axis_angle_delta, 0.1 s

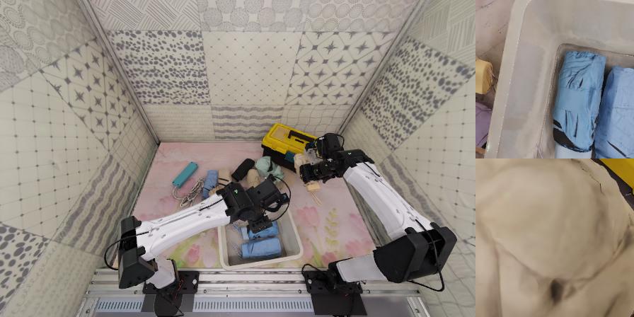R 355 -244 202, 40 6 -91, 16 -99 1, 59. L 185 -26 197, 24 -33 -91, -93 -33 -12, 67. Camera -44 59 800, 63 0 -77, 0 -100 1

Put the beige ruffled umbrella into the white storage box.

right position: 0.2 0.2 0.2; rotation: 0.42 -0.88 0.24 1.1; gripper: 1.9
left position: 1.4 5.6 0.1; rotation: 0.09 0.20 0.98 22.9; gripper: 6.8
